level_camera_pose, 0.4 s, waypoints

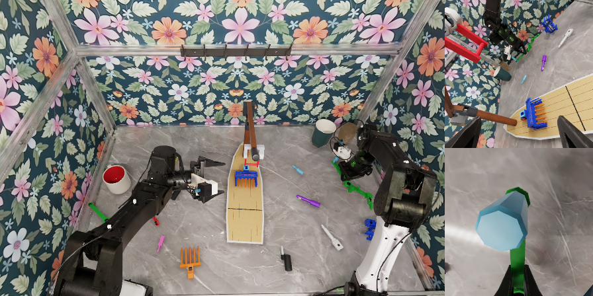R 470 843 535, -6 99 9, 95 3 31, 11. L -7 671 423, 95 23 20, -3 74 -67, 84. Camera 900, 0 78 63, 100 0 0
R617711384494599509595503531011 L498668356595523520497574433084

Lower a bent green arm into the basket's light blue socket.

R595699391466583545586508551000 L498668356595523520497574433085
